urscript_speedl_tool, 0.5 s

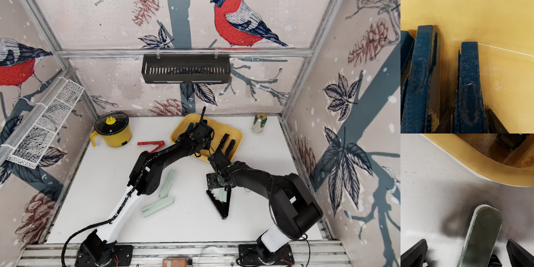R 97 834 416, -4 94 35, 99 -1 15, 89. L 14 850 669, 14 71 69, 98 2 -22, 36. Camera 869, 0 76 65, 100 0 0

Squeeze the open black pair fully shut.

speedl(in_tool([-0.008, -0.019, 0.015, -0.01, 0.00, 0.00]), a=5) # right
rq_move(2) # right
speedl(in_tool([0.061, -0.002, -0.066, 0.00, 0.00, 0.00]), a=5) # left
rq_move(158) # left
